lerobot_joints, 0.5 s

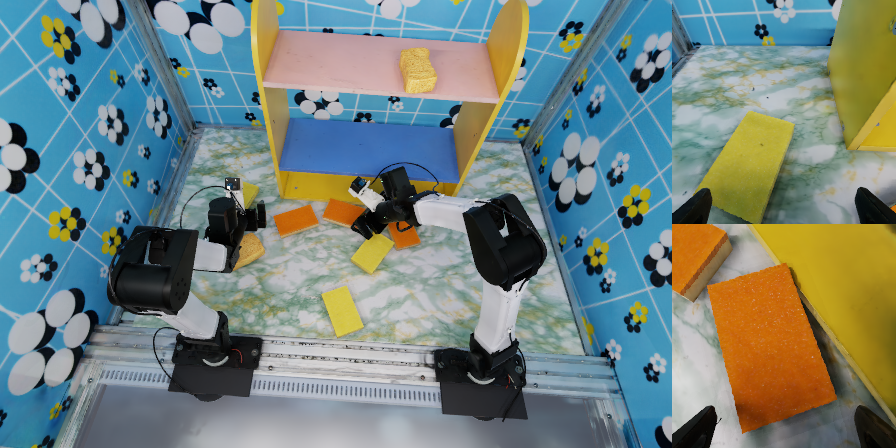R joints 30 112 66 -9 -16 -19, 382 -30 35, 35 51 -79, 82 -58 -2, 93. L joints -1 87 20 44 -3 -1, 376 302 79, 91 4 -41, 3 -100 -1, 94. Camera -175 25 871, 53 2 -85, 6 -100 1
{"right_j1.pos": 30.4, "right_j2.pos": 112.0, "right_j3.pos": 66.0, "right_j4.pos": -8.8, "right_j5.pos": -15.8, "right_j6.pos": -19.5, "right_grip.pos": 99, "left_j1.pos": -1.5, "left_j2.pos": 87.4, "left_j3.pos": 19.5, "left_j4.pos": 43.7, "left_j5.pos": -3.1, "left_j6.pos": -0.7, "left_grip.pos": 100}

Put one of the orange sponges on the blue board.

{"right_j1.pos": 31.5, "right_j2.pos": 116.8, "right_j3.pos": 66.5, "right_j4.pos": -3.2, "right_j5.pos": -14.6, "right_j6.pos": -18.4, "right_grip.pos": 100, "left_j1.pos": -1.5, "left_j2.pos": 87.4, "left_j3.pos": 19.5, "left_j4.pos": 43.7, "left_j5.pos": -3.1, "left_j6.pos": -0.7, "left_grip.pos": 100}
